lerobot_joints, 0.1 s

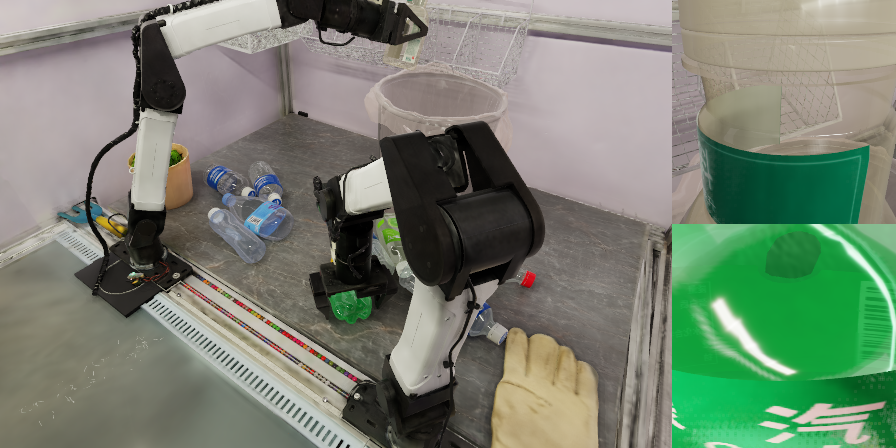R joints 56 86 46 -51 1 6, 127 -118 23, 0 -1 -100, 76 -65 1, 92. L joints -31 111 121 -24 2 -8, 498 2 397, 81 -53 -25, -51 -85 14, 59. Camera -255 -355 577, 63 45 -63, 58 -82 0
{"right_j1.pos": 56.0, "right_j2.pos": 85.9, "right_j3.pos": 46.3, "right_j4.pos": -51.3, "right_j5.pos": 0.6, "right_j6.pos": 6.2, "right_grip.pos": 99, "left_j1.pos": -31.0, "left_j2.pos": 110.7, "left_j3.pos": 121.2, "left_j4.pos": -24.2, "left_j5.pos": 2.2, "left_j6.pos": -7.5, "left_grip.pos": 64}

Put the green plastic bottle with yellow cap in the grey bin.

{"right_j1.pos": 55.5, "right_j2.pos": 86.6, "right_j3.pos": 44.6, "right_j4.pos": -48.1, "right_j5.pos": 0.6, "right_j6.pos": 7.1, "right_grip.pos": 100, "left_j1.pos": -31.7, "left_j2.pos": 113.5, "left_j3.pos": 112.8, "left_j4.pos": -5.9, "left_j5.pos": -0.4, "left_j6.pos": -1.1, "left_grip.pos": 21}
